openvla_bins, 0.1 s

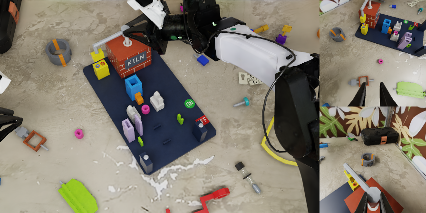R -70 -177 736, -93 -4 37, 21 -88 42, 20. L -267 22 573, 45 -18 87, 78 56 -29, 21. Camera 709, 2 -46 -89

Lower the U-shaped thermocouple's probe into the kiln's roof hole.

128 127 126 128 126 128 44 128 128 128 128 128 128 59
